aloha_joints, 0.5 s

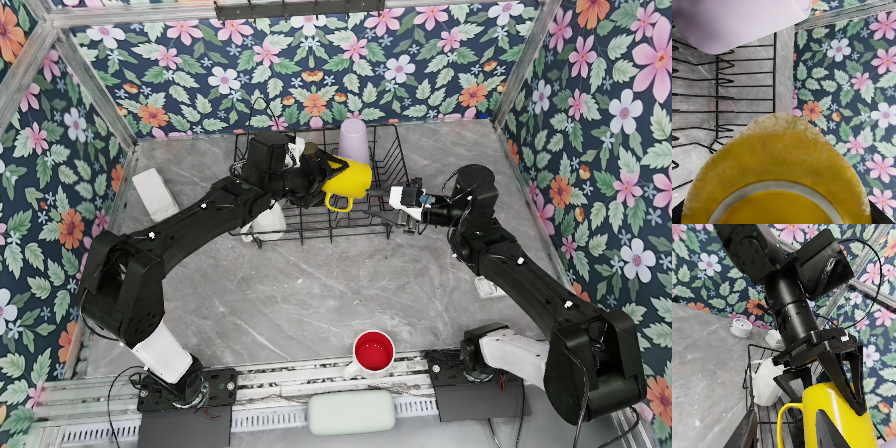R joints 12 61 34 23 -61 -29, 257 -96 288, 28 96 -5, 86 -23 45, 37. L joints -34 96 71 -4 26 -66, 369 -33 230, 40 -80 -44, 1 -47 88, 83. Camera -162 -8 885, 53 -3 -85, -8 -100 -2
[-0.590, 1.673, 1.246, -0.064, 0.461, -1.146, 0.87, 0.216, 1.073, 0.602, 0.407, -1.068, -0.506, 0.39]

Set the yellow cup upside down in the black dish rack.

[-0.658, 1.937, 1.946, -1.124, -0.017, -0.436, 0.44, 0.699, 1.258, 0.821, -0.506, -0.508, -0.468, 0.38]
